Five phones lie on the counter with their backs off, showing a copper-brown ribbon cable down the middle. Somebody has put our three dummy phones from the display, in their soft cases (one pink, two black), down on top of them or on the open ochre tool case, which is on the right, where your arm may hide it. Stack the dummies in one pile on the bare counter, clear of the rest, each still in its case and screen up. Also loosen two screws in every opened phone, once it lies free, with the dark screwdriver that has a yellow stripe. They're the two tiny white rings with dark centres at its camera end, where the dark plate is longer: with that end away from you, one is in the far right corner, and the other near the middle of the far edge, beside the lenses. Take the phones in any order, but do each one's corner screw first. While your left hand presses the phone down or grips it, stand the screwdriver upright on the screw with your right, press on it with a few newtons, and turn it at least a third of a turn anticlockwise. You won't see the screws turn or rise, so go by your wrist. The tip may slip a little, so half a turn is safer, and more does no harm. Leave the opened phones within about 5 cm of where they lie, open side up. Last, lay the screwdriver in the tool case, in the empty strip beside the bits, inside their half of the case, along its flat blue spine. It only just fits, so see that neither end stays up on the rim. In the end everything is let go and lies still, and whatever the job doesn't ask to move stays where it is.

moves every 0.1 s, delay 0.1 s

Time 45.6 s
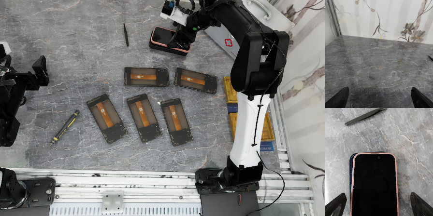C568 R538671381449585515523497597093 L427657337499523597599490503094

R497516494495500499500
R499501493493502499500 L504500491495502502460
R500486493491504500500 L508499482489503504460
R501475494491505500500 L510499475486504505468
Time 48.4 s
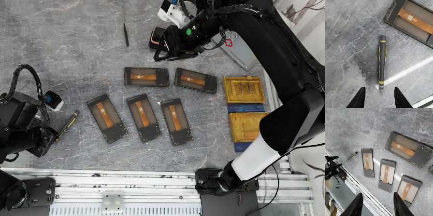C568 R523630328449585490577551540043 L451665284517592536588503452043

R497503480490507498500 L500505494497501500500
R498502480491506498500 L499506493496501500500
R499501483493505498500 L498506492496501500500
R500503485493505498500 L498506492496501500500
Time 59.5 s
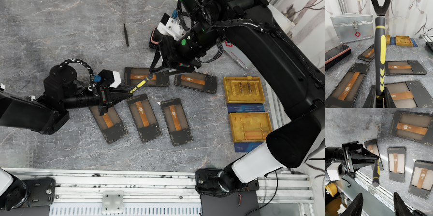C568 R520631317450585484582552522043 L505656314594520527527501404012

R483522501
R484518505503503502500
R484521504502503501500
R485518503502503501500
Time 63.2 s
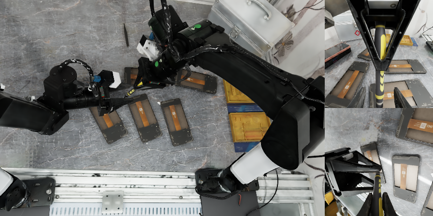C568 R509649315449585486582553522014 L503657313594521527528500404042

L461487488
L472488487502504500500
R494499489497506495490 L482497490497509504460
R488500479495512490490 L489505493491514508460
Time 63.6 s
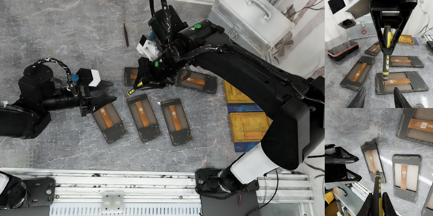C568 R508649315449585485582553521014 L492654312593521531531500405031

R484500470494518486490 L489509497486516512481
R485500468494523483490 L487510498484516513500
R489498472495527482490 L486513492481516514500
R491497474496529481490 L485518486478516515500
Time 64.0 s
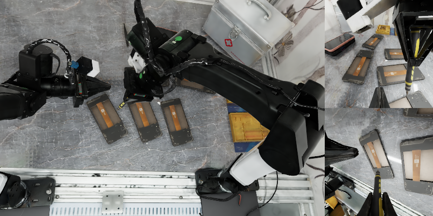C568 R502651304458589484590543509014 L488654317592534519522496403000

R490495476498530482490 L485523483476515516500
R489495477499531482490 L484524481475514516500
R490500477500532481490 L483522480475513516500
R491504478500532480490 L483520483477512517500
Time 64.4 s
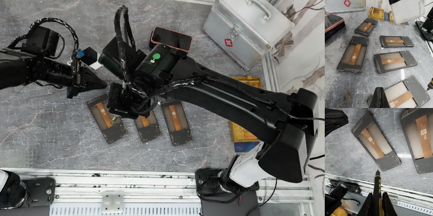C568 R496649292469594488595530487014 L485659318587549501512482402000

R498506488501525484490 L486515483482509513500
R500507491502524485490 L487514482483508512500
R502506493503522486490 L488513483484507511500
R499506493504521487490 L490512488485506511500
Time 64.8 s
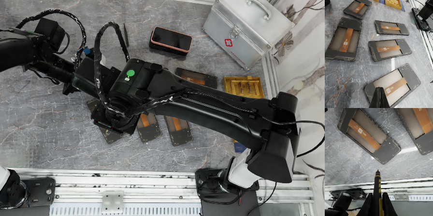C568 R492651285479597491593517467014 L481663317579560487507470405000

R500505493504516489490 L492509489487505509500
R503507499504515490490 L494507487488505508500
R504508504504514490490 L496506488489504507500
R504509505505512490490 L497506488489504506500
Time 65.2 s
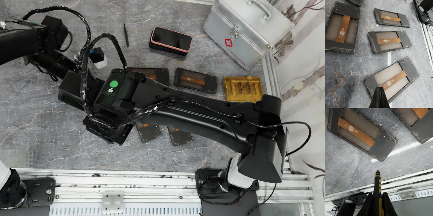C568 R490653281486599493588510454014 L479666317573565480506465407000

R504509504505511491490 L498506488489503506500
R504508502505510491490 L499506488489503506500
R504507503505509491490 L499506489490503506500
R503507504505509492490 L499505489490503505500
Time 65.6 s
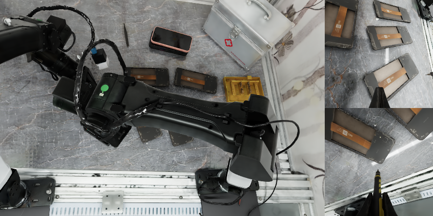C568 R489656281490599495584506447014 L479667317569568475506461408000

R505505505505507493490 L499503490491502504500
R507502505505505494490 L498502489492502502500
R507500505505503494490 L499500490492501502500
R507500505505502494490 L499500490493501501500
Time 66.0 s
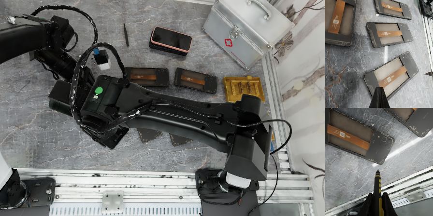C568 R488657280492600495582504443014 L479668317566570473506459409000

R506500505505502495490 L500500490493501501500
R506500505505501495490 L500500491494501500500
R506500504504501495490 L500499493495501500500
R505500503503501496490 L500499496
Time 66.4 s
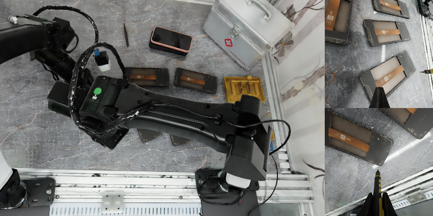C568 R489657281494600498581504442014 L478669315565569469506455411000

R503500502 L501498498
R502501501
hold
hold
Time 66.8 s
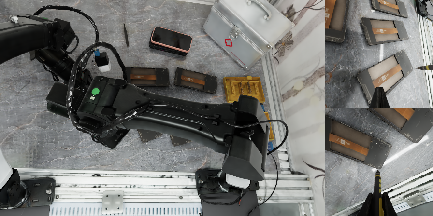C568 R490657282497600500581503441014 L478668314565569468505453412000

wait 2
R498500499 L500510500
R496501499 L500519500
R496501499 L499524500
R497502499 L499525498
R499503499499500500490 L499522499
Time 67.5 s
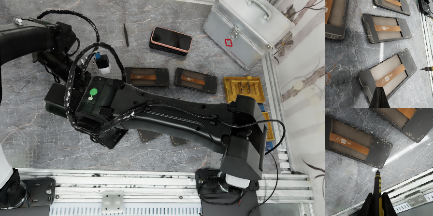C568 R489658282497600500581503442014 L478673314565569467505453412000

R499503499 L500518500
R499504499499500499490 L498515501
R499505499 L497513500
R499504499 L496511499
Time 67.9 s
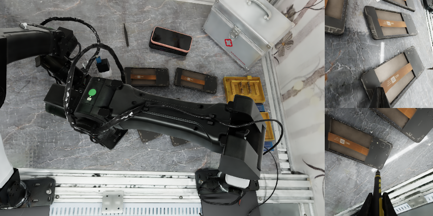C568 R489659282498600500581502442014 L478677314565568467505453412000

R500504499499500499490 L495512498
R500505499 L494515498
R500506499499500498490 L493516498
R500504499 L493516498
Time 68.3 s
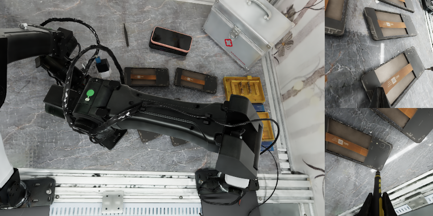C568 R489660282499600500581501442014 L479677314567567467504453412000

R500502499 L493516497
L493516497500500503500
L493516496500500504500
L493515497501500504500
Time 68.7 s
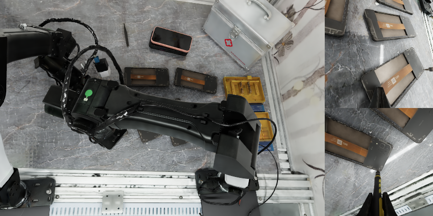C568 R489660282500600500581500442014 L479677314569565468504452412000

L493515497501501506500
L492515498501502507500
L492515497501502507500
L492516497501502507500
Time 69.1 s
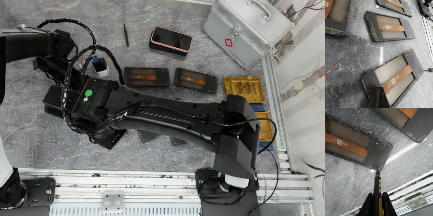C568 R489660282500600500581500442014 L479677314571563468504452412000

L492515498501502507500
L492515498501502507500
L492515498501502507500
L492515497501502507500
R501505499499500499490 L492515497501502507500
R502510499498500497490 L492515497501502507500
R502512499498500497490 L492515498501502507500
R502515499498500496490 L492515498501502507500
R503515499498476496490 L492515497501502507500
R503515499498452496490 L492515498501502507500
R503515499498433497490 L492515498501502507500
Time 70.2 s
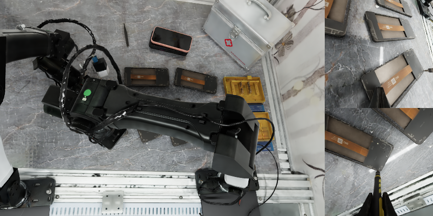C568 R489660282501600499586499449014 L479677314571563468504452412000

R503515500498422497490 L492515498501502507500
R503515500498417497490 L492515498501502507500
R504515501498414497490 L492515497501502507500
R503515501498413497490 L492515498501502507500
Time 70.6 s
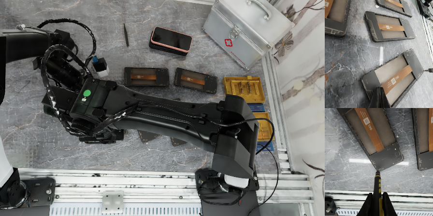C568 R489660281502600499599498517014 L479677314571563468504452412000

R503515501498413497490 L492515498501502507500
R502515502498413498490 L492515498501502507500
R501515502498412498490 L492515498501502507500
R501515502498412498490 L492515497501502507500
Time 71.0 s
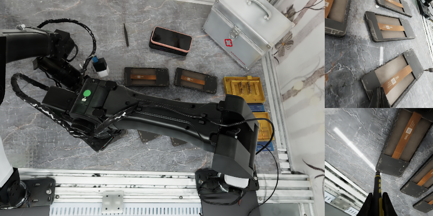C568 R490660281503600500555499584014 L479677314571563468504452412000

R500515502497412498490 L492515497501502507500
R499515502497412498490 L492515498501502507500
R498515501497412499490 L492515498501502507500
R498515501497412499490 L492515498501502507500
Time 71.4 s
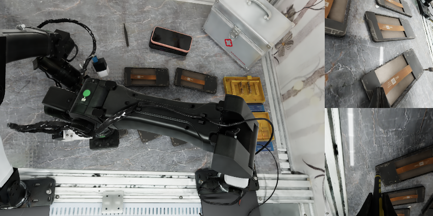C568 R490660282504600501475500597014 L479677314571563468504452412000

R498515501497412499490 L492515497501502507500
R498492500497436499490 L492515497501502507500
R499469500497460499490 L492515498501502507500
R503470502497486500490 L492515498501502507500
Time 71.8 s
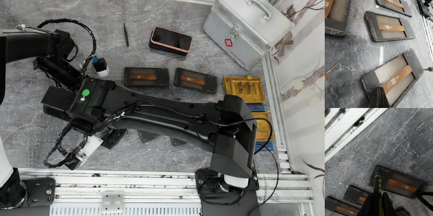C568 R489660282504600502417502555014 L479677314571563468504452412000

R511477503498503502490 L492515497501502507500
R520491503498513501490 L492515498501502507500
R522493505498519502490 L492515498501502507500
R517488508500523506490 L492515498501502507500
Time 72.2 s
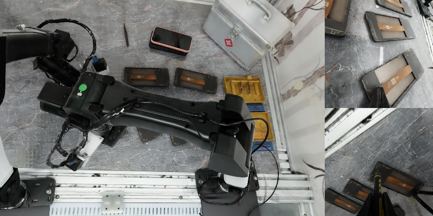C568 R491657282507600501416505553014 L479677314571563468504452412000

R512487510501525508490 L492515497501502507500
R511488509501525509490 L492515498501502507500
R510490509501526509490 L492515497501502507500
R507490507500543508490 L492515498501502507500
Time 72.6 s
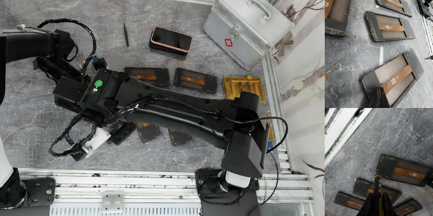C568 R497657285506600501430503571014 L479677314571563468504452412000

R501489505500560507490 L492515498501502507500
R498489503500573507490 L492515497501502507500
R498489501500580507490 L492515497501502507500
R499489501500584507490 L492515498501502507500
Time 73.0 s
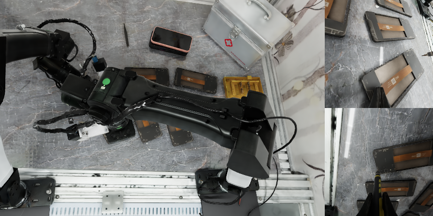C568 R498657286505600501476500597014 L479677314571563468504452412000

R499489501499586507490 L492515498501502507500
R500489501499587507490 L492515498501502507500
R499488500499587507490 L492515498501502507500
R499488501500587507490 L492515497501502507500
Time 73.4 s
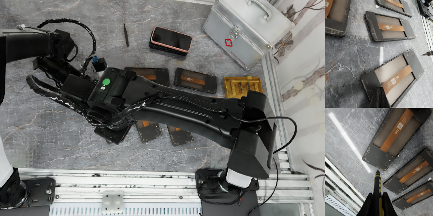C568 R498657286505600500553497585014 L479677314571563468504452412000

R499488501500588506490 L492515498501502507500
R499488501500588506490 L492515498501502507500
R499488501500588506490 L492515498501502507500
R498488502500588507490 L492515498501502507500
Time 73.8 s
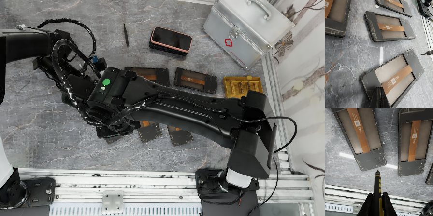C568 R499657285505600499598495518014 L479677314571563468504452412000

R498488502500588507490 L492515497501502507500
R498492502501564506490 L492515498501502507500
R499495502501540506490 L492515498501502507500
R499497503501521506490 L492515498501502507500
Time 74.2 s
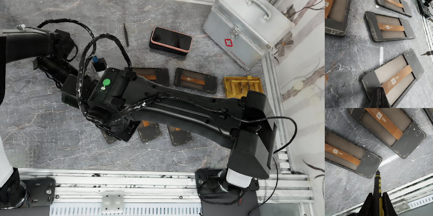C568 R498658285504600499585496448014 L479677314571563468504452412000

R499498503501511506490 L492515498501502507500
R498497504501506506490 L492515497501502507500
R498497504501504506490 L492515498501502507500
R498496503501503506490 L492515498501502507500
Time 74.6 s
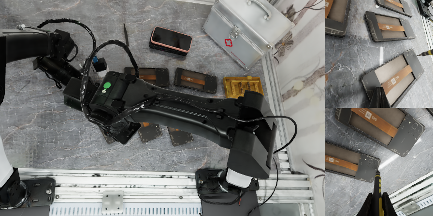C568 R499661285503600499578497438014 L479677314571563468504452412000

R498494503501502505490 L492515498501502507500
R498493503501501505490 L492515498501502507500
R498493503501501505490 L492515498501502507500
R498493504501501505490 L492515497501502507500
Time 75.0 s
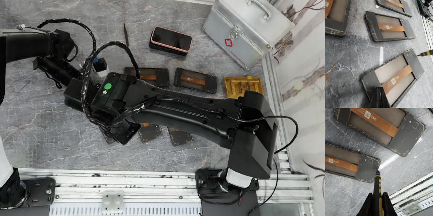C568 R499661285503600499578497437014 L479677314571563468504452412000

R499493504500501505490 L492515497501502507500
R499493503500501504490 L492515498501502507500
R498493502500501504490 L492515497501502507500
R498493502501501504490 L492515498501502507500
R498494502501501503490 L492515498501502507500
